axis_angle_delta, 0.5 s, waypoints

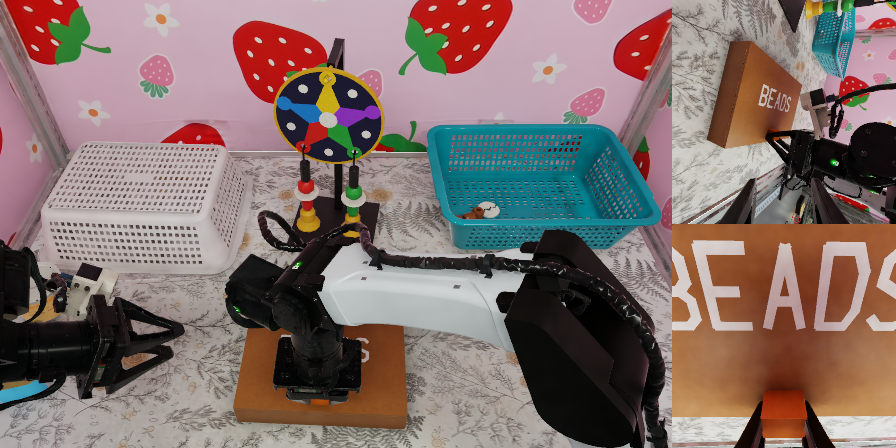R 193 24 61, -1 -1 -100, -4 -100 1, 26. L 205 202 172, 38 -78 -50, 22 -45 87, 39. Camera -119 0 714, 69 1 -73, 1 -100 0

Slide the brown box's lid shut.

right position: 0.0 0.0 0.1; rotation: 0.36 -0.74 -0.57 0.4; gripper: 5.0
left position: 0.0 0.0 0.0; rotation: -0.39 -0.60 0.70 0.2; gripper: 4.0
